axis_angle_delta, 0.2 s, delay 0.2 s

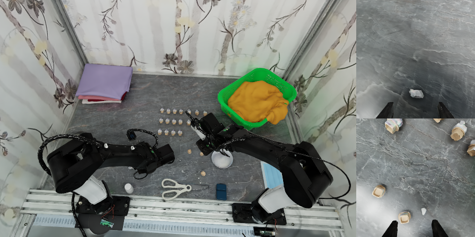R 264 -90 66, 34 19 -92, 65 -75 9, 39. L 221 203 44, 58 43 -69, 60 -80 0, 43. Camera -155 18 877, 56 1 -83, 5 -100 2

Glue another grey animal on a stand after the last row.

right position: -1.7 -0.2 -1.7; rotation: -0.16 0.72 0.67 10.6; gripper: 3.9
left gripper: 4.4
